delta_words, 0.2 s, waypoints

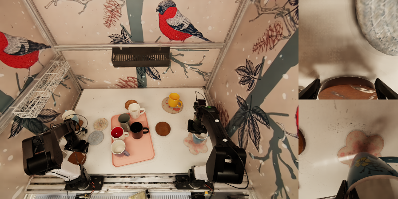R 261 749 369, 2 100 7, 97 0 -26, 6. L -456 861 298, -2 98 -17, 99 -1 -15, 84. Camera 877, -1 76 65, 100 1 0

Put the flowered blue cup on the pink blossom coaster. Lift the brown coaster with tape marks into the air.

R right 1 down 14 away 7 tipaway 2 ccw 1 close 6 L near 1 tipaway 0 open 8
